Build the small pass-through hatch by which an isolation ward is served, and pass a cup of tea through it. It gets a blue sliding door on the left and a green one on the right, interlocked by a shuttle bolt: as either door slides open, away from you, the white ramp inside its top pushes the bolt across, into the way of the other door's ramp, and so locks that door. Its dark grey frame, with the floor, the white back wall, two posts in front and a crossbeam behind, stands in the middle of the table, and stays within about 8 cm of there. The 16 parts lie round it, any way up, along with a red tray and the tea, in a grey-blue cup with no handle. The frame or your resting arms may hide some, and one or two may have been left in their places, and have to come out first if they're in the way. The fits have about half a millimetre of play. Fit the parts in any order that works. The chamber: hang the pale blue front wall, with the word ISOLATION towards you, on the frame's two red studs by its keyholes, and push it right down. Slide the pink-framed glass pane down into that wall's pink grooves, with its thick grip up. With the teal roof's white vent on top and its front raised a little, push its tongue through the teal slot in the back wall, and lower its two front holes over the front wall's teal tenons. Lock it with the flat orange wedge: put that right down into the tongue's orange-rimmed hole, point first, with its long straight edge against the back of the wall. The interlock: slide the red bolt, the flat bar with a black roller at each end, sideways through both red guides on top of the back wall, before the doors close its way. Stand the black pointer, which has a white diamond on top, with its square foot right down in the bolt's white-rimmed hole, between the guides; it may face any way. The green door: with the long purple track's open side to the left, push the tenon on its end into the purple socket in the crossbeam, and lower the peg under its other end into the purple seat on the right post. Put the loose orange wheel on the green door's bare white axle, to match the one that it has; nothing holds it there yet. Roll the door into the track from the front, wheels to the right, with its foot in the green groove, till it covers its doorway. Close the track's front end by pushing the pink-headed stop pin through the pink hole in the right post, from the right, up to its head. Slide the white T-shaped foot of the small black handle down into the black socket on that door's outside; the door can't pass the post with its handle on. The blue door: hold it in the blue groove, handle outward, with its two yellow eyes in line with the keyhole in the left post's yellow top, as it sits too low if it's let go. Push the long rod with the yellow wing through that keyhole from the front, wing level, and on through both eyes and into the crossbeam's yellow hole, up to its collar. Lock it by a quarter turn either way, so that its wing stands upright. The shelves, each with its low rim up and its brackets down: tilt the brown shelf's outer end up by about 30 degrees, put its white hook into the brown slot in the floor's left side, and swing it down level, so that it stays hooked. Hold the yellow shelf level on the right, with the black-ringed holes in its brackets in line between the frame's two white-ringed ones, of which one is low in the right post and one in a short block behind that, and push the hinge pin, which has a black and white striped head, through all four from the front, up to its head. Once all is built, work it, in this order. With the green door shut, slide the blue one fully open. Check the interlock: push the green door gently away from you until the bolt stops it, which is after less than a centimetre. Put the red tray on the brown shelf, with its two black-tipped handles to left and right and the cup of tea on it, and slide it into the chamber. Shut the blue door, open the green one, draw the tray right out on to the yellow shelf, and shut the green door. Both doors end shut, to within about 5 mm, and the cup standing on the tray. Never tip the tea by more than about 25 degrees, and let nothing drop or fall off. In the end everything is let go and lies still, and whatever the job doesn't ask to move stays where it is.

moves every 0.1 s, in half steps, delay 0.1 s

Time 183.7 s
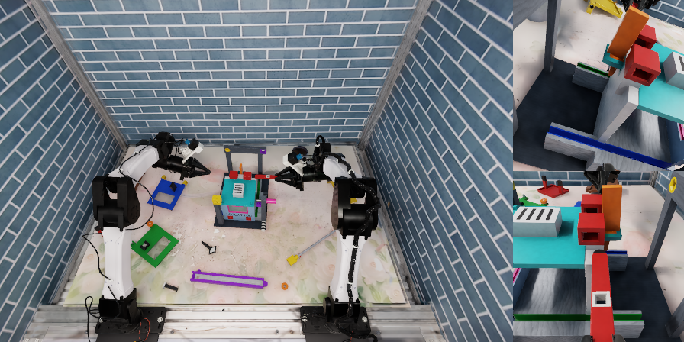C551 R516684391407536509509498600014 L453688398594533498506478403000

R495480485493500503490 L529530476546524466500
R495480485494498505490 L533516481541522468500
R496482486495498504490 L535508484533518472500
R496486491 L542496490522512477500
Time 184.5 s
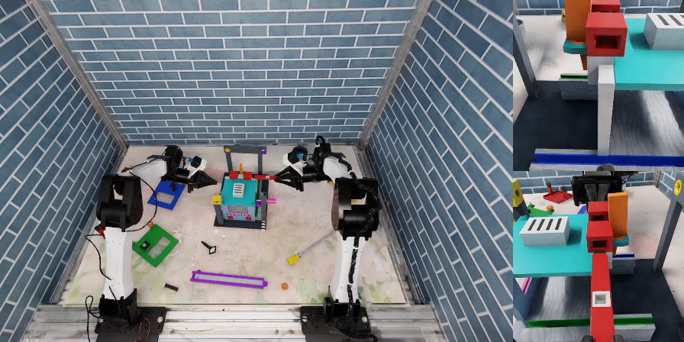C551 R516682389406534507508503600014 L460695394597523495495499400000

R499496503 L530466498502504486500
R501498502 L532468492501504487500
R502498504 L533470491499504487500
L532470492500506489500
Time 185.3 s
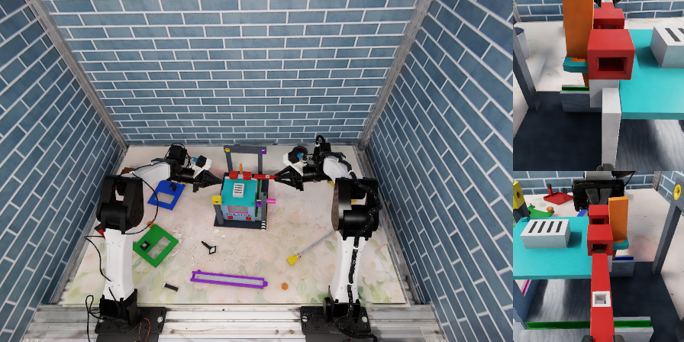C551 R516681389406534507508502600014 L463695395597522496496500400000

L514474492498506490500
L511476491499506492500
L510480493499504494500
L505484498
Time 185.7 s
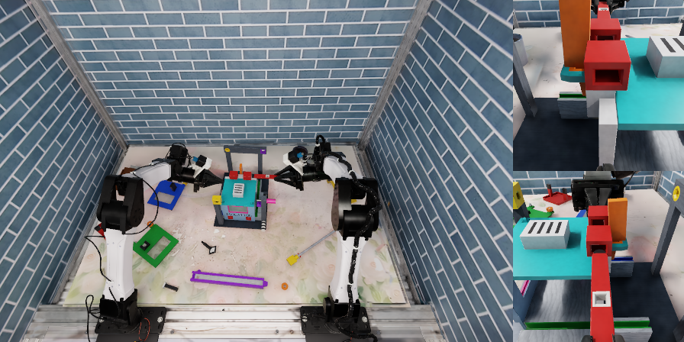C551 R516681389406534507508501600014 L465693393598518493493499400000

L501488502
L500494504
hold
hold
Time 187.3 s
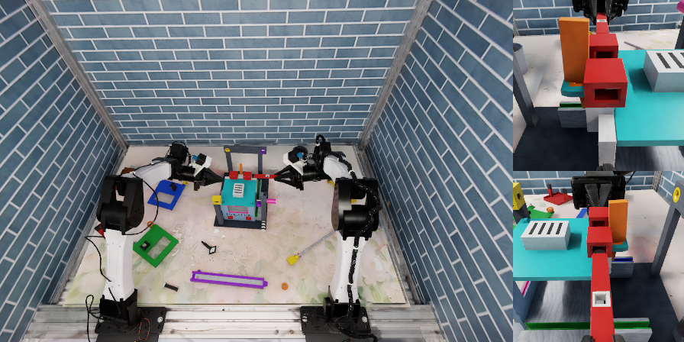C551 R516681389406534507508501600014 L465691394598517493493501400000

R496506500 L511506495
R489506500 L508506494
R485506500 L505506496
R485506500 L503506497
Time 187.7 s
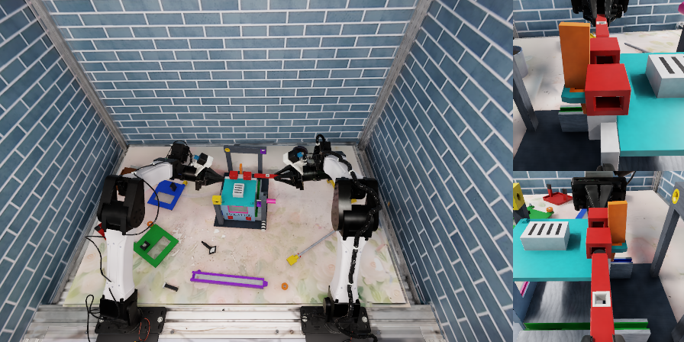C551 R515681390406534507508500600014 L466690394598517493493502400000

R483508497 L502508495
R483504497 L502508495
R483502497 L502506495
R479498498 L504506498
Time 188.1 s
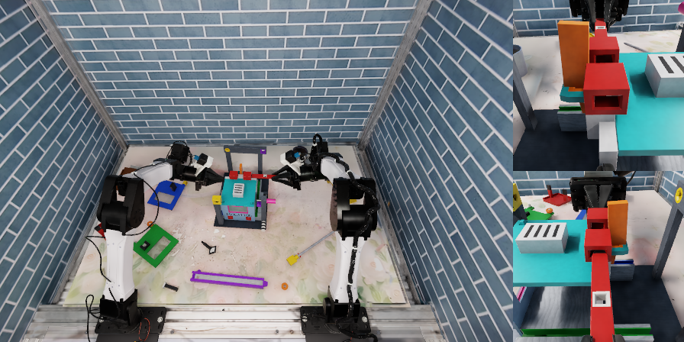C551 R513682390406533506507502600014 L467691394598517493493501400000

R473496499 L502504499
R470498501
R466498502
R464498503
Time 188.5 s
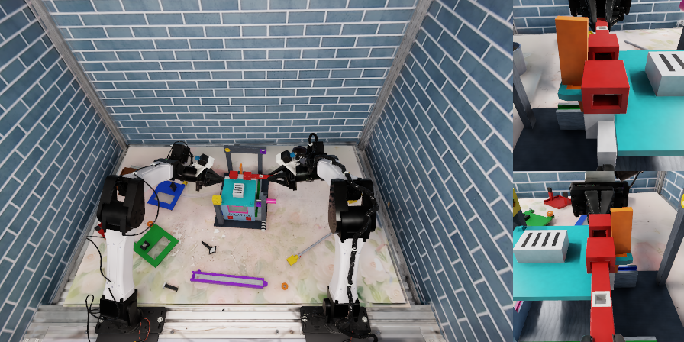C551 R508682390406533506507502600014 L467691394598518493493500400000

R467498504
R469498503
R473498503
R477500502
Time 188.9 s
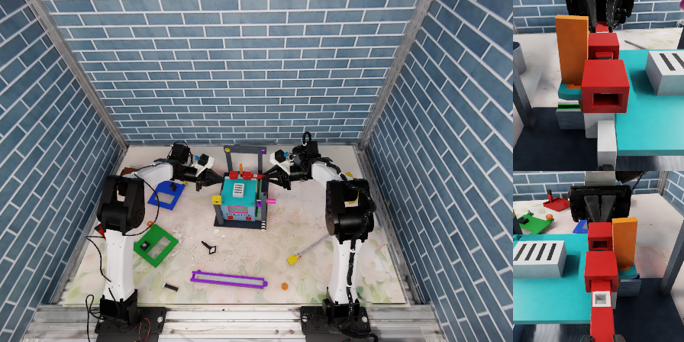C551 R503682390406533505507503600014 L467691394598518493493500400000

R485500500
R487500499
R485500500
R485500500
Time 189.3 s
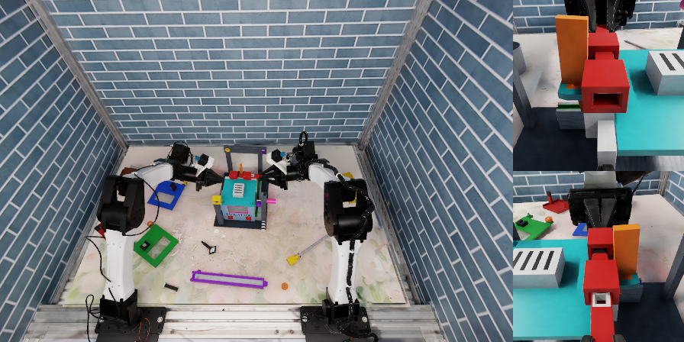C551 R502682390406533506507503600014 L467691394598518493493500400000

R481500502
R475500503505502496500
R475500503505502496500
R477500502507502497500
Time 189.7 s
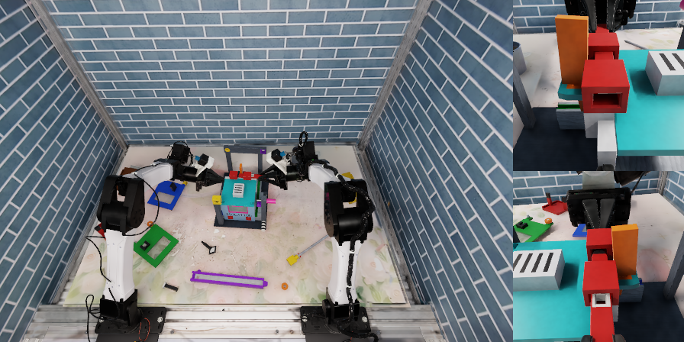C551 R501681390406533506508505600014 L467691394598518493493500400000

R483500501507502497500
R494502501
R496502500
hold
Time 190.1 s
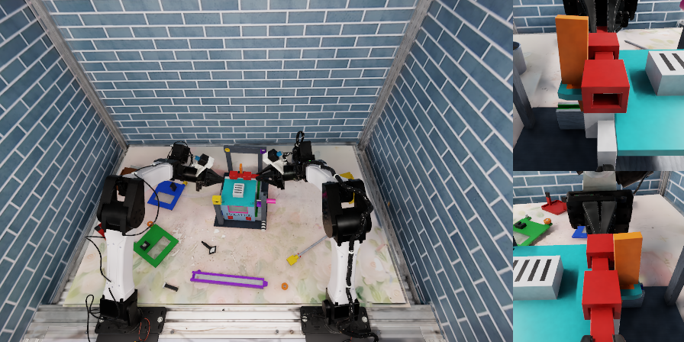C551 R499681390406533506507503600014 L467691394598518493493500400000

hold
hold
hold
hold
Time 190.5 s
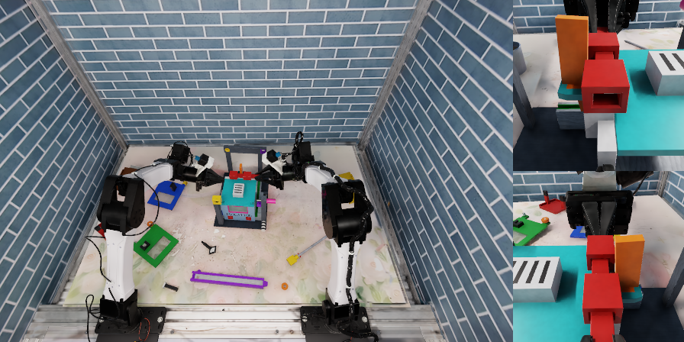C551 R498681390406534507508501600014 L467691394598518493493500400000

hold
hold
R503502501499500498514
R503502501499500498514
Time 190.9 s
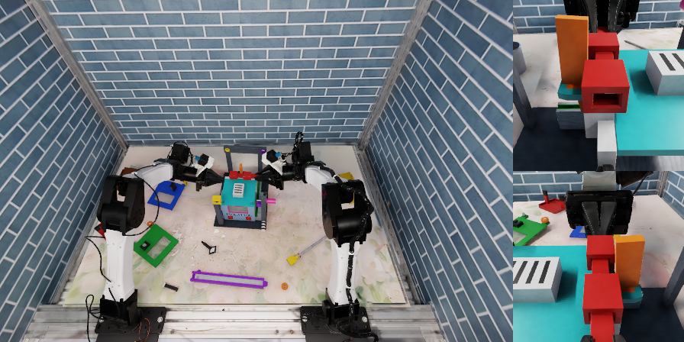C551 R498682390406534507508501600019 L467691394598518493493500400000

R503500501500500500509
hold
hold
hold
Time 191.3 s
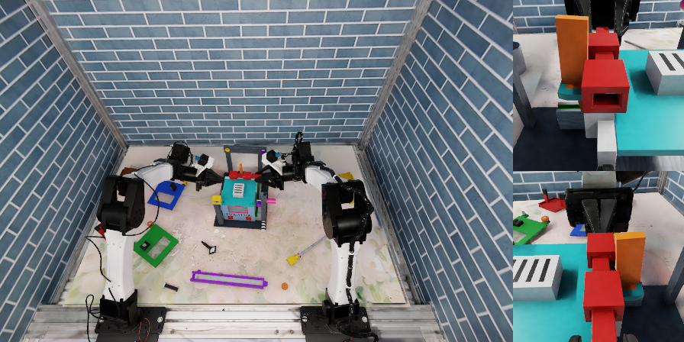C551 R498682390406534507508502600027 L467691394598518493493500400000

R507498501
R513498501
R516498502
R519496503
R520494504
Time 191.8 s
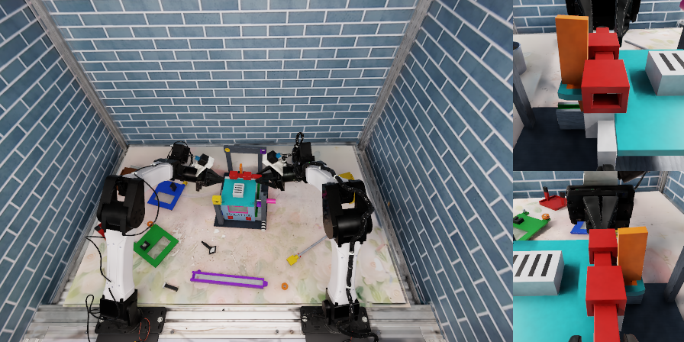C551 R500682390407535507508502600027 L467691394598518493493500400000

R519494503
R518494501
R513496499
R508496499
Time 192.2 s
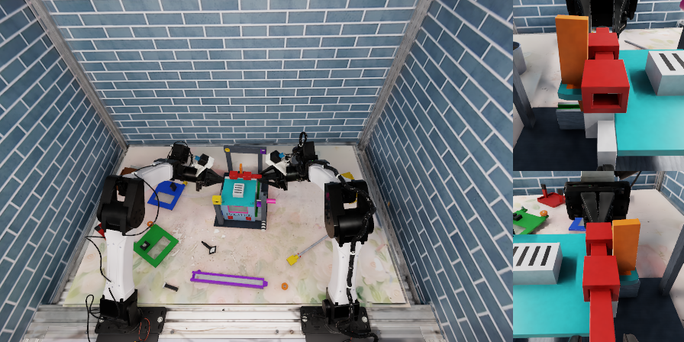C551 R502682390407536508509501600027 L467691394598518493493500400000

R504494500
R503494501
R503494501
R502494504
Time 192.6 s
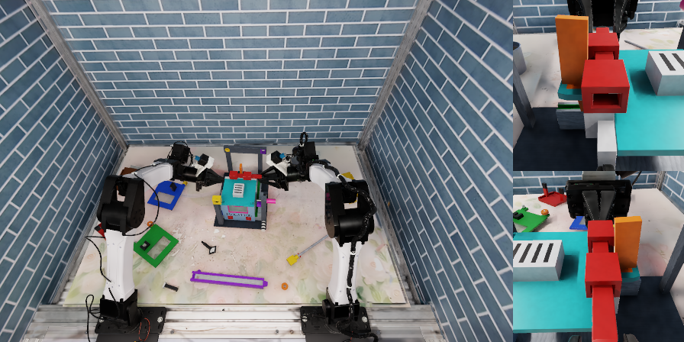C551 R502682390407536508508501600027 L467691394598518493493500400000

R502496504
hold
R500506500
R500510500
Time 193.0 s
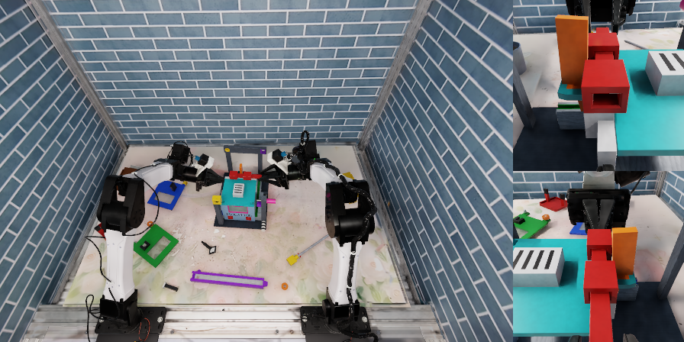C551 R503680390406533507508500600027 L467691394598518493493500400000

R500512500
R500512500
R500510500
R500510500
R500506500
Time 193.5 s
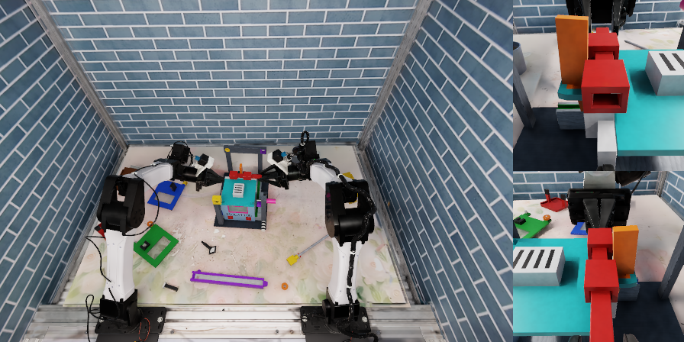C551 R503681390406534507508501600027 L467691394598518493493500400000

R500504500
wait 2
R500502500498502501495
R500502500500502500495
R500502500500502500494
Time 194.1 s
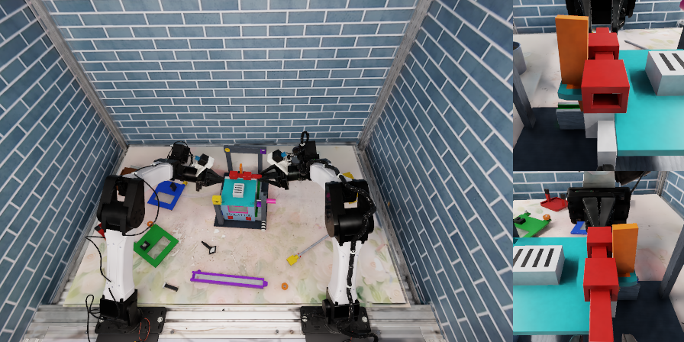C551 R503681390406533507508501600023 L467691394598518493493500400000

R501502497499502498494
R501502497499502498494
R501500497499500498494
R500498500500500500494
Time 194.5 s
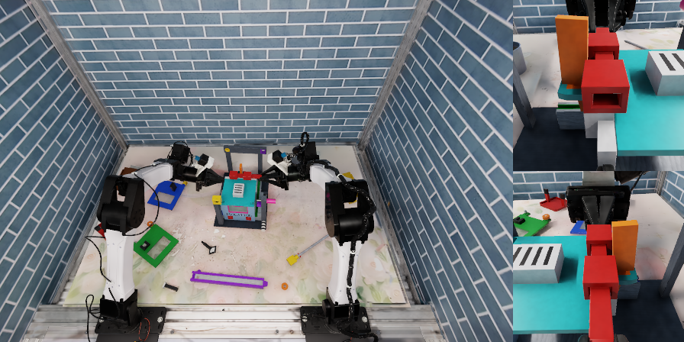C551 R503682390406533507508502600014 L467691394598518493493500400000

R500496500502500499494
R500496500502500499495
R500496500502500499495
R500496500502500499507
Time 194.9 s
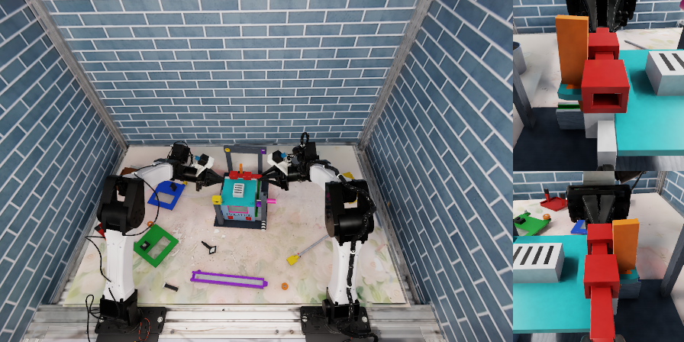C551 R503682390406533507508502600014 L467691394598518493493500400000

R500496500
R500496500
R500496500
R500496500
R501496502
R501496502
R501496502
R501496502
R501496502
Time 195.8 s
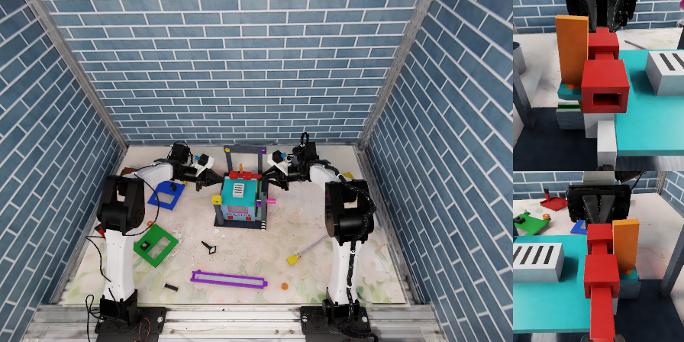C551 R503682390406533507508501600014 L467691394598518493493500400000

R501496502
R501496502
R501496502
R501496502
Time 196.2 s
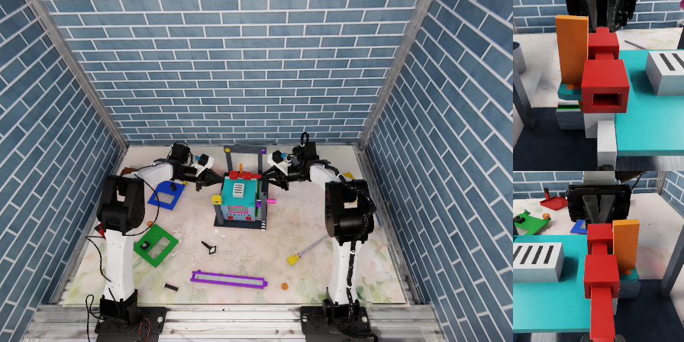C551 R503682390406534507508501600014 L467691394598518493493500400000

R489496500
R480496500
R474498501
R472498502
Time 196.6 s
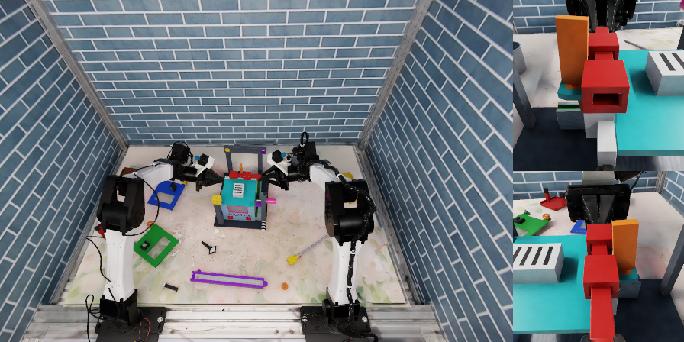C551 R502682390406534507508502600014 L467691394598518493493500400000

R478498501
R483498501
R481498502
R479498503
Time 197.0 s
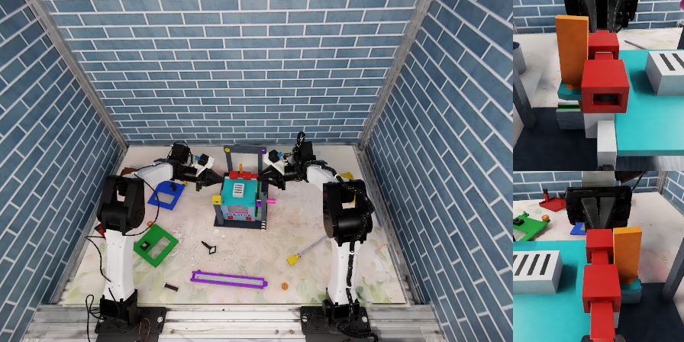C551 R500682390406534507508503600014 L467691394598518493493500400000

R475498503
R472498502
R477498502
R485498500
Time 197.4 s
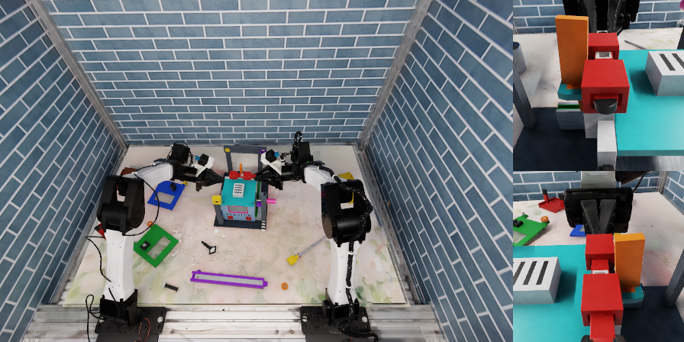C551 R497682390406535507508503600014 L467691394598518493493500400000

R492498501
R494498501
R494498501
R494498501
